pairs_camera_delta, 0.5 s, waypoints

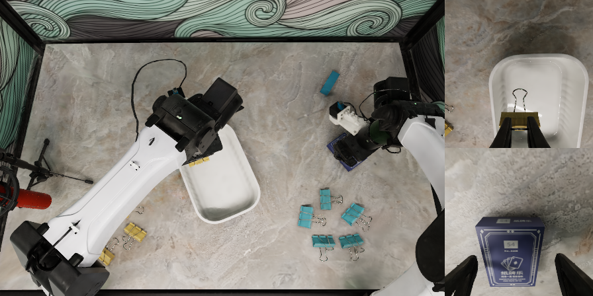R 337 -3 756, -5 22 97, 81 -56 17, 79. L -64 -3 646, -10 10 99, 93 -34 12, 19. Camera 753, -1 -30 -95

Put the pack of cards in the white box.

R: position x=+0 y=+11 z=+10 rotation rx=-1.4 ry=+0.2 rz=+0.5 grip=+1 | L: position x=+1 y=-6 z=-19 rotation rx=+0.6 ry=+0.6 rz=-0.1 grip=-19
